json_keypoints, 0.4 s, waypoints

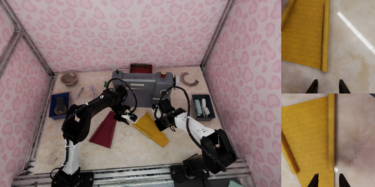R 256 -175 63, 23 22 -95, 47 -88 -9, 29. L 295 4 53, -29 -44 -85, -77 63 -6, 30. Camera -137 -36 998, 55 -4 -83, -7 -100 0
{"right": {"points": [228.0, -201.5, 176.5, 244.4, -153.8, 64.9, 267.5, -196.9, 60.7]}, "left": {"points": [330.2, 56.4, 155.0, 276.0, 19.5, 51.5, 314.5, -11.9, 54.5]}}

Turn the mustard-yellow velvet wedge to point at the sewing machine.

{"right": {"points": [228.0, -201.5, 176.5, 244.1, -153.3, 65.0, 267.7, -197.4, 60.6]}, "left": {"points": [330.7, 48.1, 159.0, 278.2, 8.0, 55.7, 315.8, -24.8, 61.5]}}
